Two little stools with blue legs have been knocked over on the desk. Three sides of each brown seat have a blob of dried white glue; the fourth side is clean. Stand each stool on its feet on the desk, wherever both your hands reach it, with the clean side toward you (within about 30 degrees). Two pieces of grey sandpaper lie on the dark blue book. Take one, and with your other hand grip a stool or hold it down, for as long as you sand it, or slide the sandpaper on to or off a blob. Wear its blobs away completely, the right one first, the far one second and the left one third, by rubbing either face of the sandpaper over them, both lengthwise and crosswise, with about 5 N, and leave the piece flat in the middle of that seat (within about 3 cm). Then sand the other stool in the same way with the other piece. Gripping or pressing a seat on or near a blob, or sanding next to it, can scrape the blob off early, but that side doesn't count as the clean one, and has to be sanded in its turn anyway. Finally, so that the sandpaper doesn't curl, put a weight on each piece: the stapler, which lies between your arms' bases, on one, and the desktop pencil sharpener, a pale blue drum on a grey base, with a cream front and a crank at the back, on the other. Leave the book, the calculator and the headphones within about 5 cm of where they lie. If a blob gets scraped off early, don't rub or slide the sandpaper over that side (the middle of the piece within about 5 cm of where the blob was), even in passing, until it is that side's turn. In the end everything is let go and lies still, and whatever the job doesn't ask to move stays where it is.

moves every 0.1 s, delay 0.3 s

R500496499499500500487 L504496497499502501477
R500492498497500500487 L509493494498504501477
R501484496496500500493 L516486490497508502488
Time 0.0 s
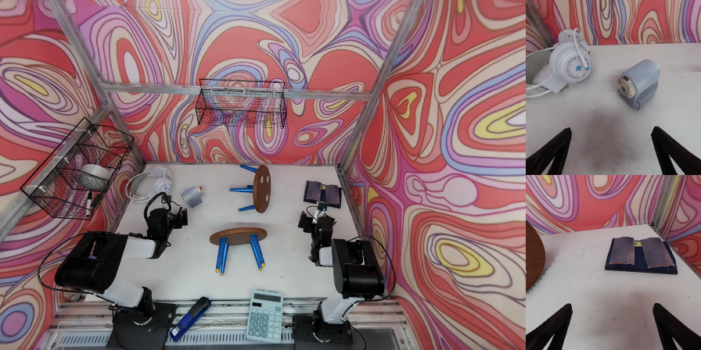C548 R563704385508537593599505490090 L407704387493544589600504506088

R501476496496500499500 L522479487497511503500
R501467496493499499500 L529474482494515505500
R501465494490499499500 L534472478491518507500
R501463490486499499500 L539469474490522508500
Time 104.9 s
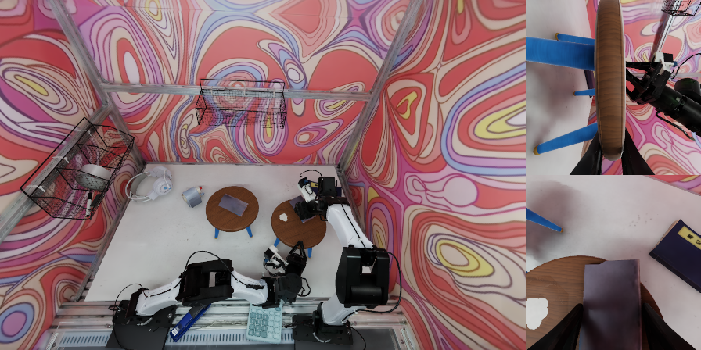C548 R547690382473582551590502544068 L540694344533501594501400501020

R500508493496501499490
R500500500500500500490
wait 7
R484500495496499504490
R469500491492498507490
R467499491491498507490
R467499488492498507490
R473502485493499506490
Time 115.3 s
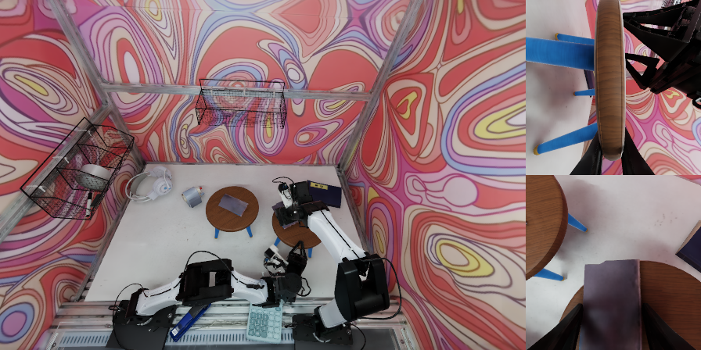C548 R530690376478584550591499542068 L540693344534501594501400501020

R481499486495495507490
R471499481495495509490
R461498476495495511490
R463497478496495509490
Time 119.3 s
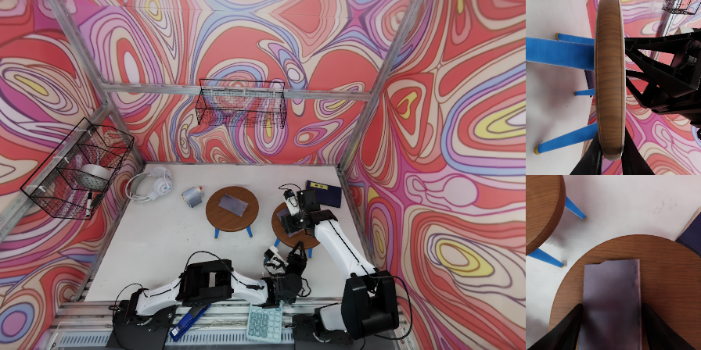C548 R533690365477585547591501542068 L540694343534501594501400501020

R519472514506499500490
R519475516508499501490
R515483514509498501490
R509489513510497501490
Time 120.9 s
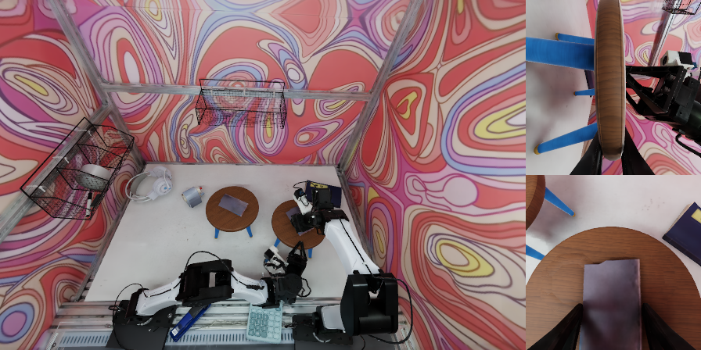C548 R542690368476584549590501543068 L540694343534501594501400501020

R500500500
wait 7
R500496500500500500517
R500492500500500500517
R500486500500500500512
R500500500
hold
hold
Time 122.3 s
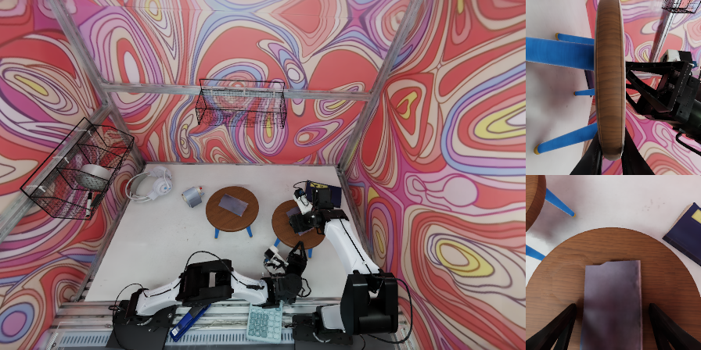C548 R542690368475584548590501543083 L540694343534501594502400501020

hold
R499496500
R499493500502500500500
R499487500
R500481499
R501469497
R502456496503500500500
R504446494506500500500
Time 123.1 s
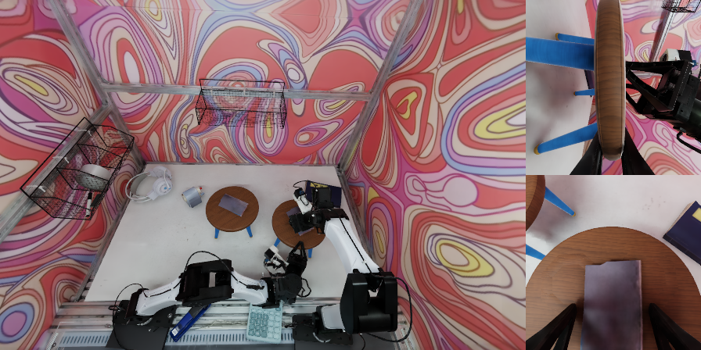C548 R542690368476585547590502543083 L540694343534501594502400501020

R507439493509500501500
R508446490510500501500
R507451489510499501500
R502461494510498501500
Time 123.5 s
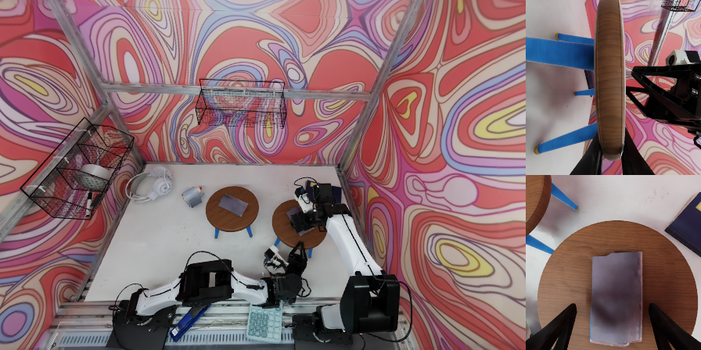C548 R544683363476588541591504542083 L540694343534501594502400501020

R499466500511498501500
R498469505512498501500
R498468508513498501500
R498468509513499501500
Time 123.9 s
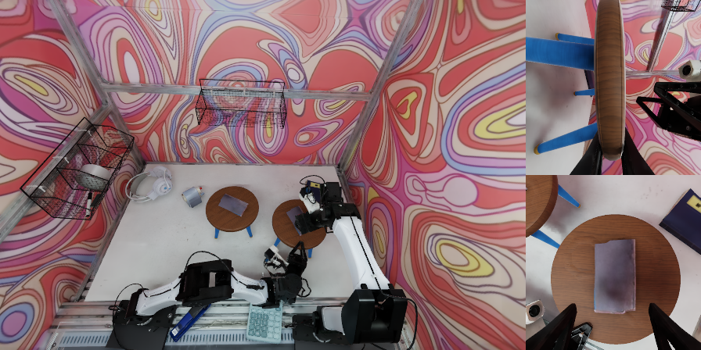C548 R546680359477589540591505542083 L540694343534501594502400501020

R498468509513499501500
R498470509512499501500
R498479508509499501500
R499491507505499501500
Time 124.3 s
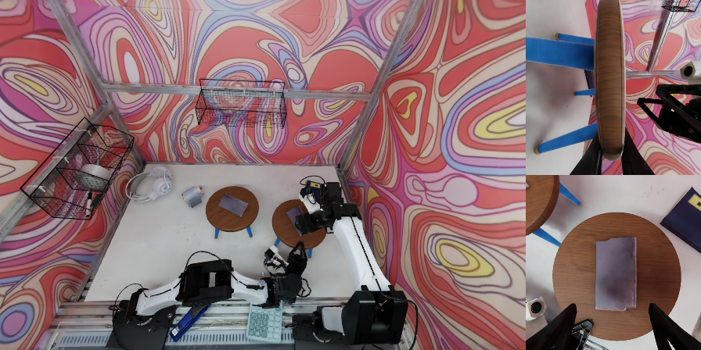C548 R546677359477588542591504542083 L540694343534501594502400501020

R499499505
R500501504
R500502502
R501503501
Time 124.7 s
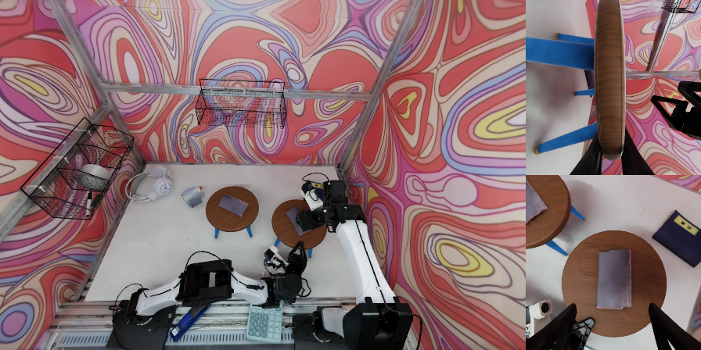C548 R545671361475584549590501544083 L540694343534501594501400501020

R500503501
R500503500
R500503500
R500503499
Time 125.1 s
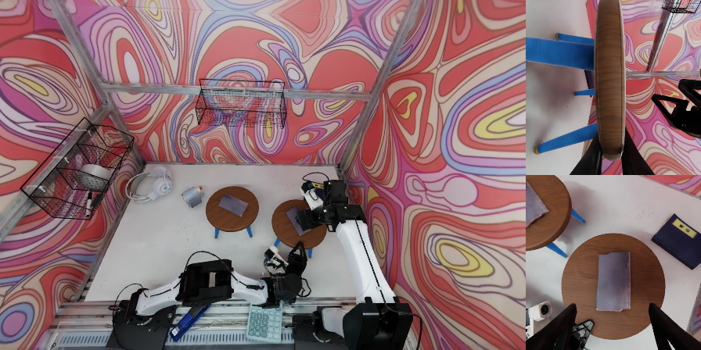C548 R545671361475583550590501544083 L540694343534501594501400501020

R500502499
R500502499
R500502499
hold
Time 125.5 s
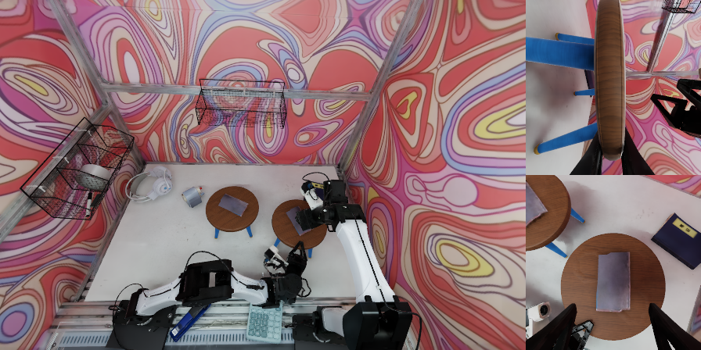C548 R545671361475583549590501544083 L540694343534501594501400501020

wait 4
L500500500500500500540
L500500500500500500540
L500498500500500497538
L500496500500500494515
L500496500500500494508
L500496500500500494500
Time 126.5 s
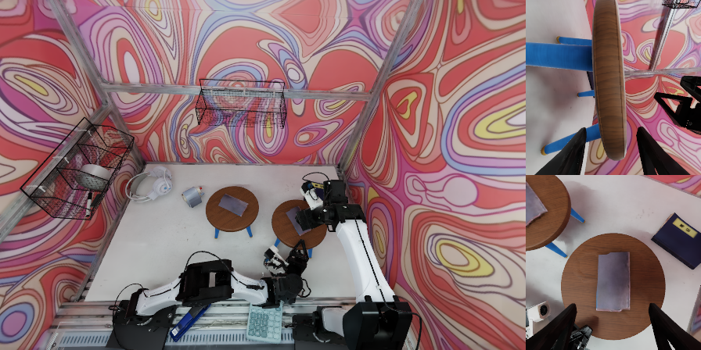C548 R545671361475583549590501544083 L540695343534503594507400500066

L500497500500500495500
L500499500500500496500
L498498492
L496497483
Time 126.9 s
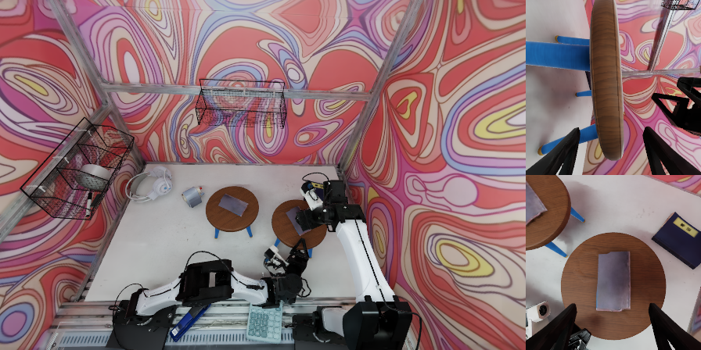C548 R545672361475584549590501544083 L540694343534501594504400500074

L491498474500500502500
L487497466500501504500
L475486480503503513500
L465474498505504520500
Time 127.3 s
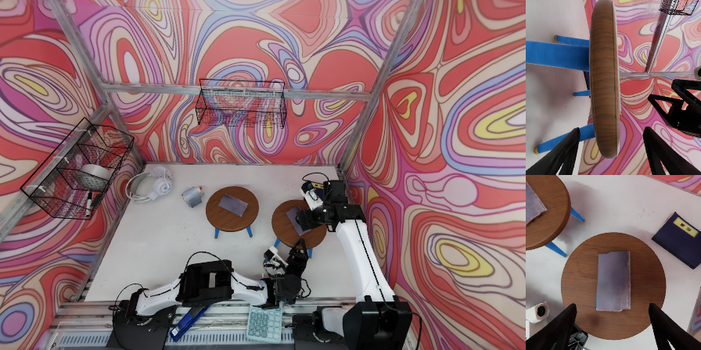C548 R545672361475584549590501544083 L539694340533501594503400500074

L458466514507505527509
L458465524508507531509
L459473527508508536505
L460482525507510541500
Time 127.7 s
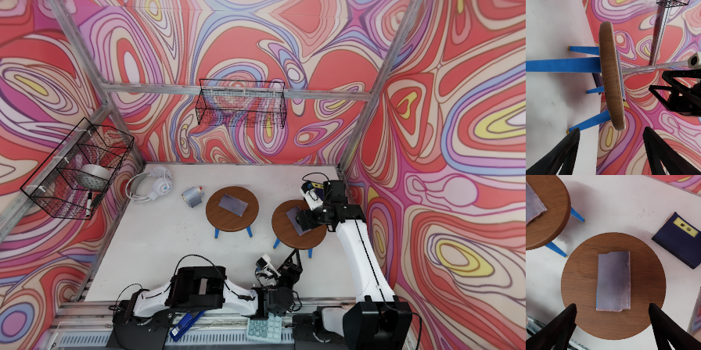C548 R545672361475584549590501544083 L528691335536504593519402497078

L461488523506511544500
L461491523505512545500
R494502496500497499491 L459494523504512545500
R488503491499493499491 L458498522503512546500
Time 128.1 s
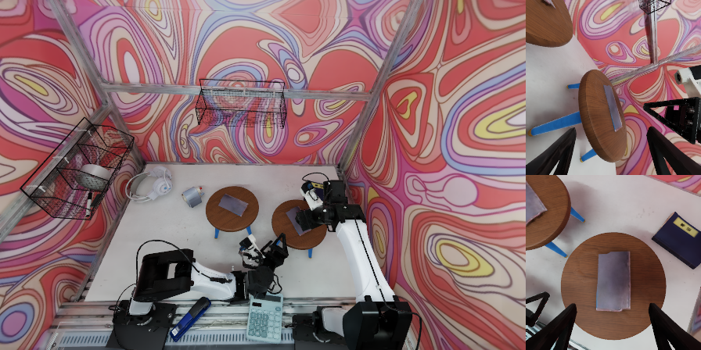C548 R545672361475584549590501544083 L513680346538509592548413489082

R480506485499489498487 L456503522501512546500
R471505480500484498492 L455506521499513547500
R461507471500477497500 L453509521497513547500
R456506466500472497500 L452512520495513546500
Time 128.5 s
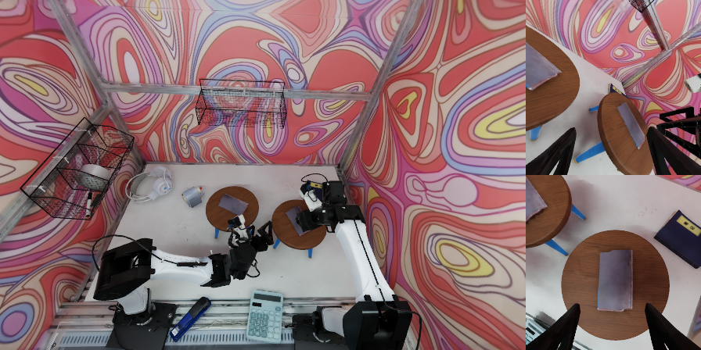C548 R543674360474585547588502547071 L498672356538518591575436481082

R452508462500468497500 L451515520493514545500
R450510460499466497500 L451514520491514544500
R450511459499465497500 L450509521489515541500
R451511459499465498500 L450505522488515539500
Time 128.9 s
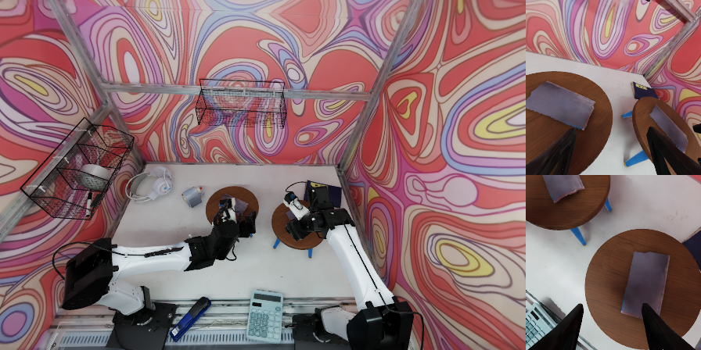C548 R529677352466586538573499568067 L482671366533534588592469477082

R452511459499465498500 L448506522486516536500
R453513460499465498500 L448509521484517534500
R452514460498464497500 L447514520482519531500
R452515461499464498500 L449518521480520528500
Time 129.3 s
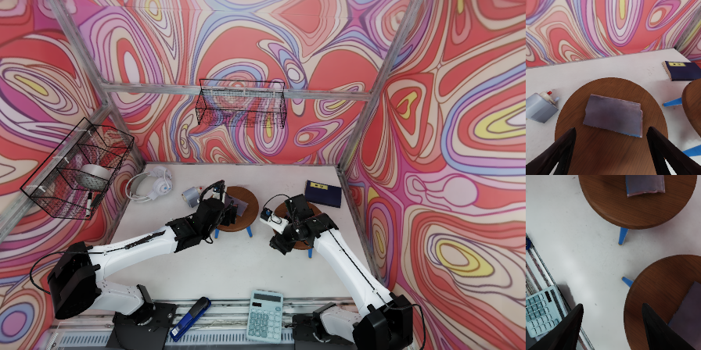C548 R512681340457587523544497590067 L464670378522552582596502473082

R451514462499464498500 L450527522478522525500
R449510464500465500500 L452532522477523522500
R447507465501465501500 L454535522478525517500
R444503465502465503500 L456535523480526513500
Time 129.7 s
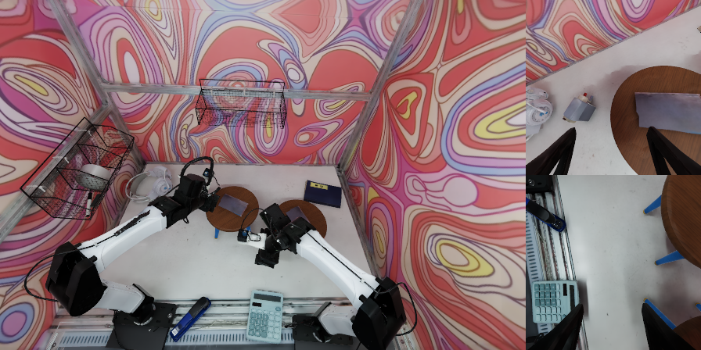C548 R495689325457590501503500600067 L441672391512571570589524460082

R443503464501466503500 L463534520483526508500
R442504463501466503500 L471532518486525505500
R442506462500467503500 L483527513489522502500
R443507461499467503500 L490522511492519500500
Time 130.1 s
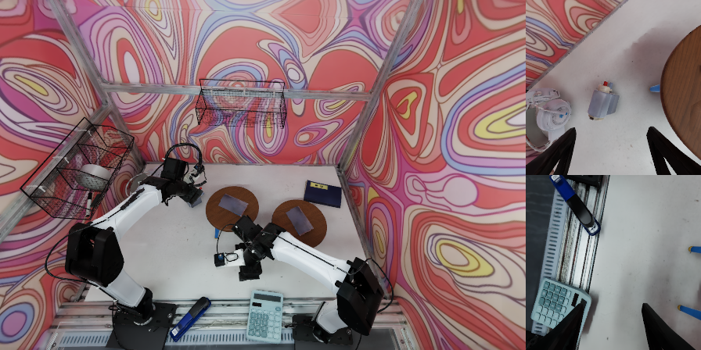C548 R478694314462591486467501594067 L424683402511584554577527442082

R450507464499471502500 L497520509494515498500
R456507466498475502500 L500519508495512498500
R469507471498481501500 L503514504496509497500
R478507475498485500500 L504509501497506497500
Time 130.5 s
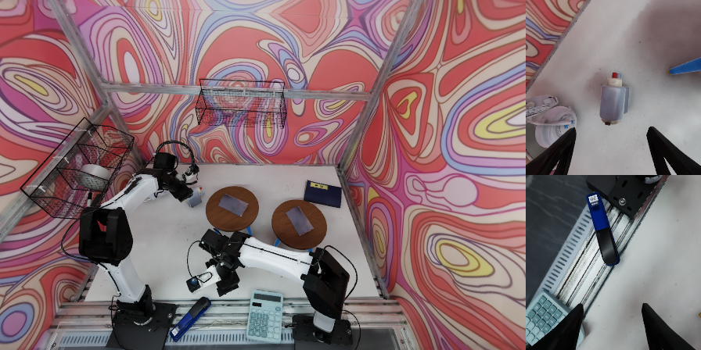C548 R461698304466591476441500581067 L418689407515587546568525431082

R485508480498489499500 L505503499498504497500
R487509482497492499500 L504502499498503497500
R492505487497494499500 L503502499498502497500
R496500491498496500500 L504502499498502497500
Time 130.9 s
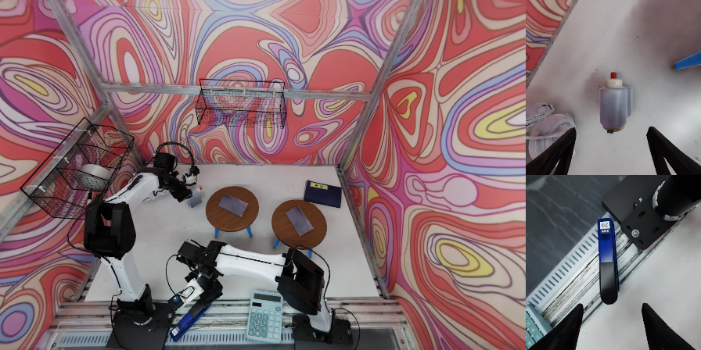C548 R451703297470591471428499570067 L418692408518588544564524427082

R497495494498497501500 L503503499498501498500
R497493494498498501500 L502503498
R497493494498498501500 L501503498
R498493494498498501500 L500501499
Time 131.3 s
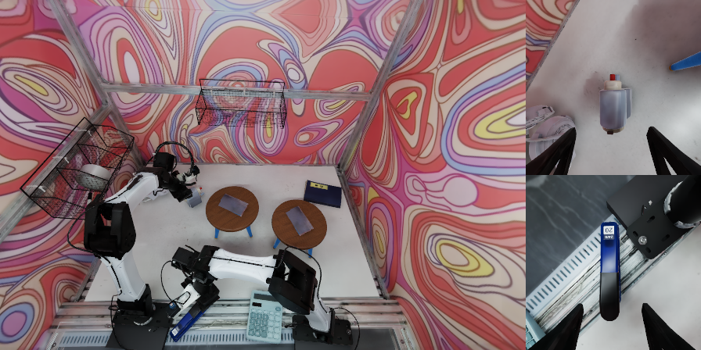C548 R450706296472591470427500568067 L419692409520588543563522426082

R499494494
R501497495
R502499497
R502500499
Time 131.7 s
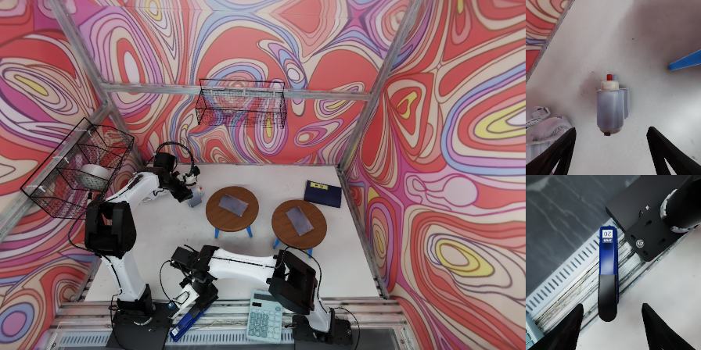C548 R448704295471590469426499567067 L419693408521588542563521425082

R502501500
hold
hold
hold
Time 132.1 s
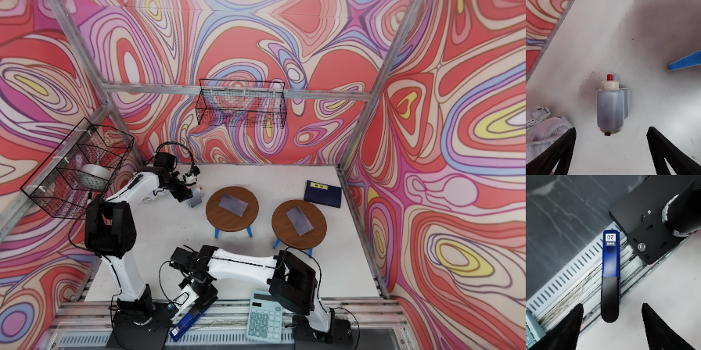C548 R449704294472590468426501567067 L419693408521588542563521425082

hold
R496507497 L500507503
R493513493500498500500 L501513506500499500500
R489522488 L502522510500498500500
R486526487 L503525513
R487523489501499502500 L504523512
R490521493 L505520511502497500500
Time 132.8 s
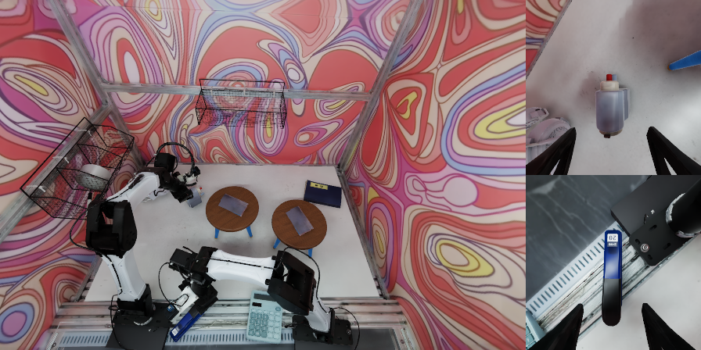C548 R448707292474591467424502565067 L419696409520589541563520425082

R493520495 L504517509502497500500
R495520496 L503516507501497500500
R497519496 L504516505
R498517497 L504515503
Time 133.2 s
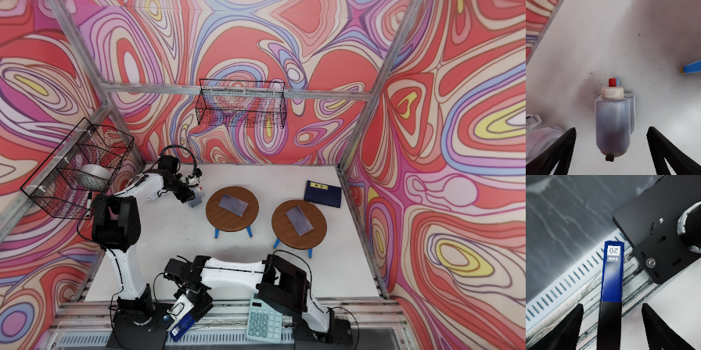C548 R444711289472590466422500563067 L419701413520588542564520426082

R499516498 L505514503
R500516498 L505513503
R500517497 L505513503
R501517497 L504512503
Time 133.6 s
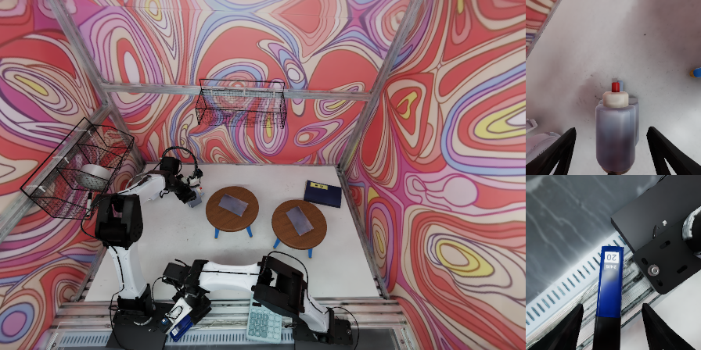C548 R442715288472590466422499563067 L419705415521588542565520427082

R501514498 L503510502
R502512500 L503507501
R503510501 L503505500
R503509501 L503504500
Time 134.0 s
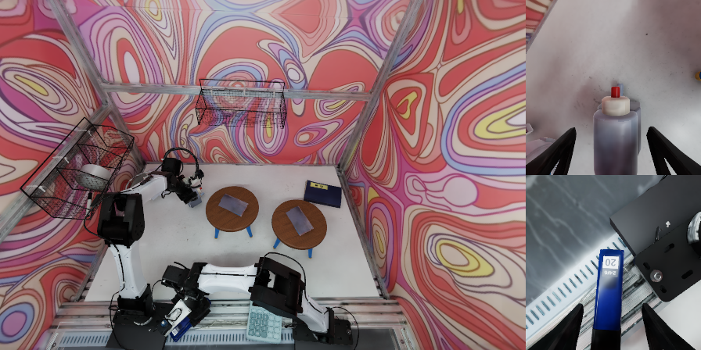C548 R442717286472590466422499563067 L420707416521589542565519426082

R504509501 L503504500
R504509501 L502504499
R503508501 L501505498
R502505502 L499504498
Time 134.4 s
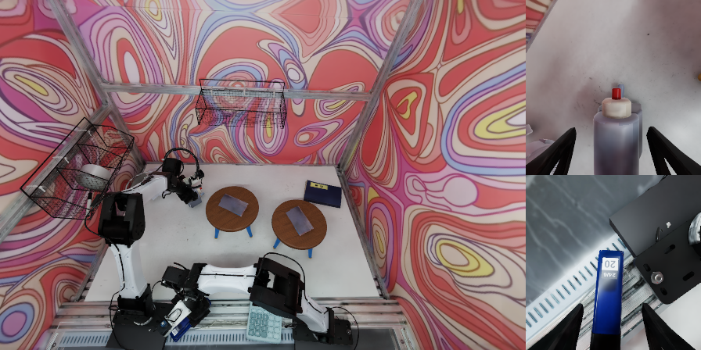C548 R441717286471590466423499563067 L420707416520588543565520427082

R500503502 L499502498
R500501502
hold
hold
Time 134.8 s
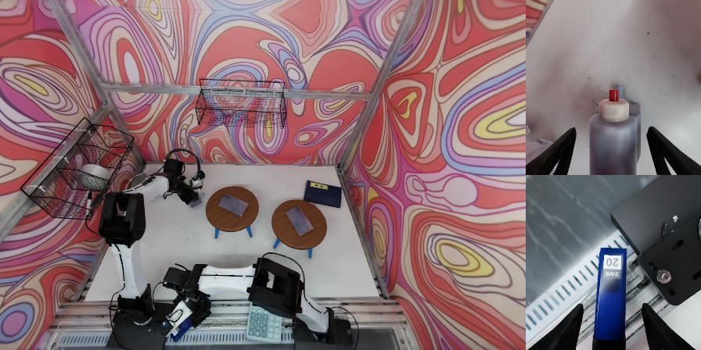C548 R442719286472590466423500564067 L421708416519588542566521427082

hold
hold
hold
R500500500499499500460 L500499500500500500460
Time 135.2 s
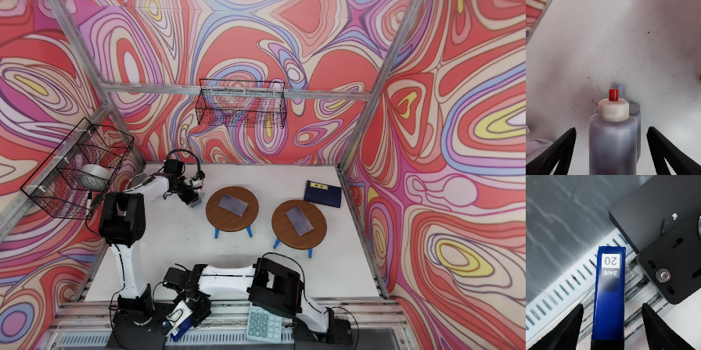C548 R442719287472590467424500565067 L421708416519589542566521427082

R500500500499499500460 L500500500500500500460
R500499499499499500460 L500499500500500500460
R500498500500499500473 L500500500500500500460
R499498500500499500474 L500500500500500500460
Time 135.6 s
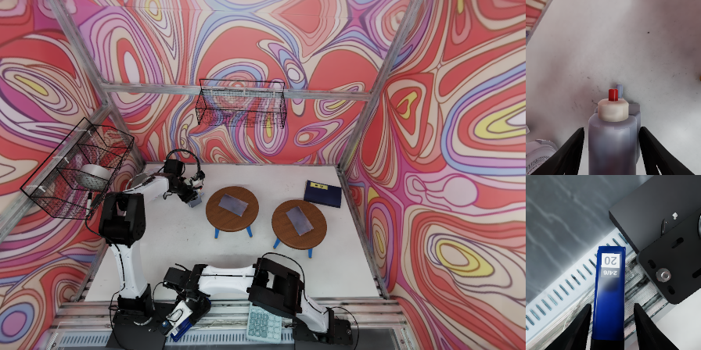C548 R443720287473590467424500565028 L421708416519588543566521428054

R499498500500499500474 L500500500500500500460
hold
R501491501 L500492499
R502483502500500500490 L500484498
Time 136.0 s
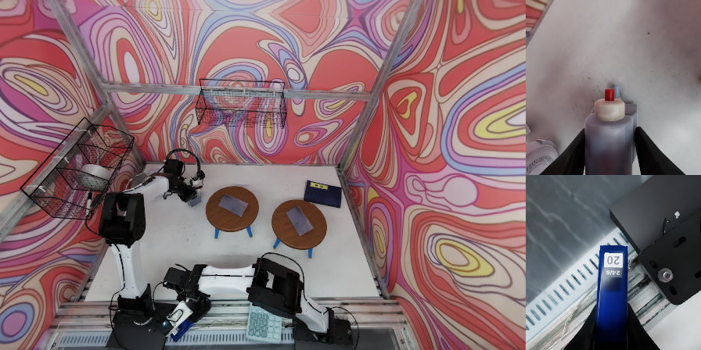C548 R443720287473590467424501564028 L421708416519588543566521428053

R507471507500503500490 L501472496
R510459512500505501490 L501459495499500499490
R518449521501510502490 L504446491497499498490
R526439530502515503490 L507433490497499497460
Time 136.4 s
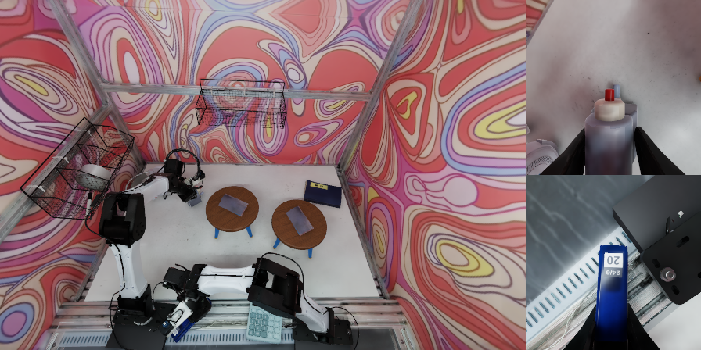C548 R444720286476591466423503564028 L421708415519589542566520427052

R530441534503518503490 L510429490497498495460
R535453532502520501490 L513431487496498494460
R531470524501517499490 L513442485496499494490
R533479522501517497490 L516447483494499493490
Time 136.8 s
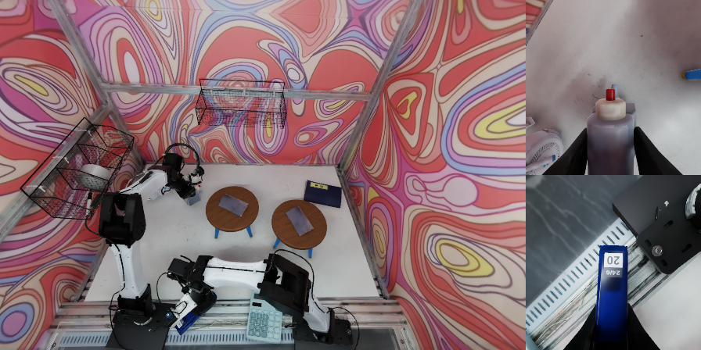C548 R450707294472591470430502571028 L421698414519591536567515427050

R534479524501518498490 L519451481493499493490
R530479522501517499490 L518458484494499493490
R530474524502518500490 L522464486494499492490
R530474525502519500490 L525470486493499492490
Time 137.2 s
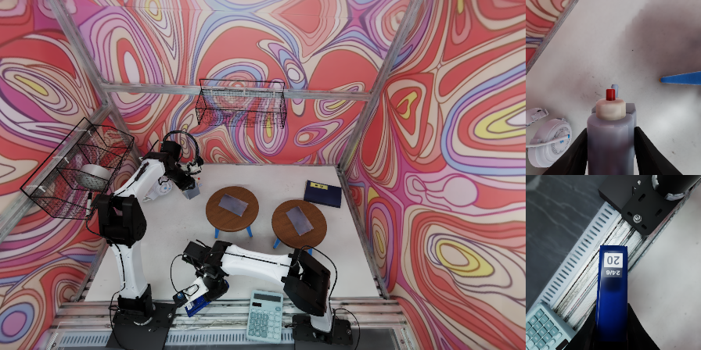C548 R460702301472593475442505582027 L424683412521592533569510428050

R528478521502517500490 L524475489494500493490
R529478521502518500490 L531472489498502493490
R529479520502517500490 L536471489500504493490
R529479520502518500490 L538470490502505493490
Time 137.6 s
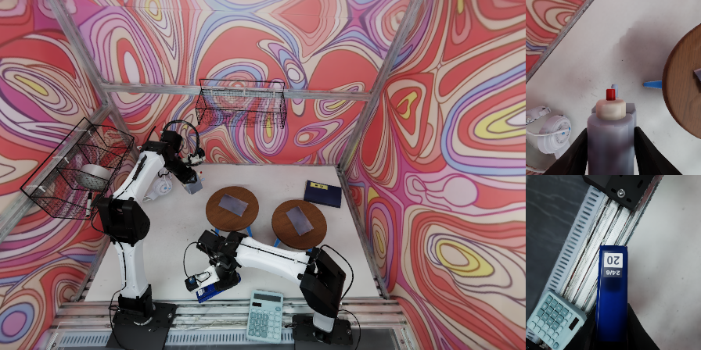C548 R469696309470593481457505590027 L430673411525592531570505429050

R531478522502519500490 L542472488504508495490
R531478522502519500490 L543477484504510496490
R529480520502518500490 L539480483504511498490
R530480521502519500490 L539478481506513499490
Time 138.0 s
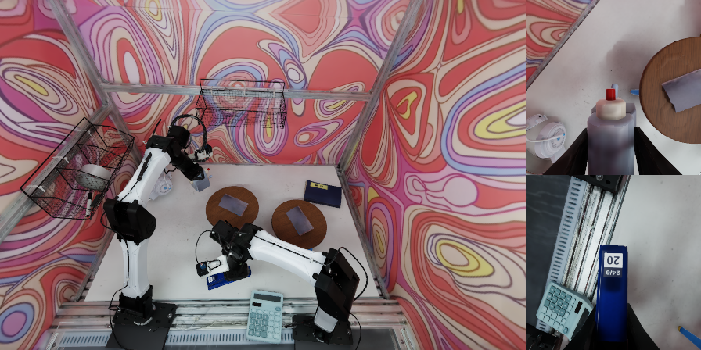C548 R477692315469594486472505596027 L441666409529591531567504426050

R532480522502520500490 L538476480508515500490
R528481519502518500490 L531476483509514500490
R529479520502519500490 L530475481511516502490
R529477522503520500490 L530474479513517502490
